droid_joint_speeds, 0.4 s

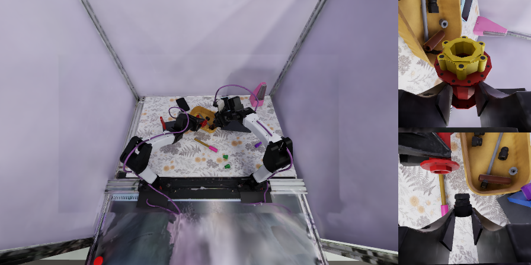R joints 22 93 79 -37 -27 -17, 346 -87 186, 35 63 -70, 79 -60 -15, 26. L joints -33 93 51 15 2 -89, 374 12 165, 73 -53 -43, 35 -25 90, 34. Camera -174 11 958, 51 2 -86, 1 -100 -2

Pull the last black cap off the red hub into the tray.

[-0.07, 0.61, 0.86, -0.36, 0.00, -0.16, 1.00, 0.00, 0.00, -0.01, 0.01, 0.00, 0.00, 1.00]
